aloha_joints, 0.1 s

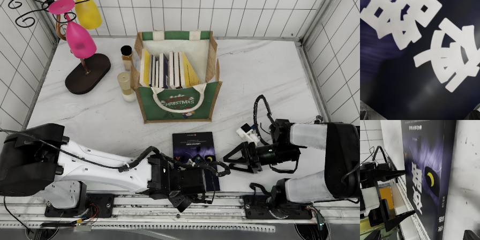R joints -4 83 22 -47 -65 -18, 125 -161 52, -8 91 -40, 1 -40 -92, 74. L joints -85 93 50 -34 -12 -37, 59 4 15, 22 -18 -96, -74 -67 -4, 92. Camera -118 0 752, 49 0 -87, 1 -100 0
[-1.489, 1.627, 0.866, -0.601, -0.208, -0.645, 0.99, -0.067, 1.442, 0.392, -0.824, -1.140, -0.317, 0.81]

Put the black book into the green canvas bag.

[-1.449, 1.629, 0.887, -0.658, -0.194, -0.578, 0.99, -0.068, 1.498, 0.438, -0.825, -1.139, -0.331, 0.80]
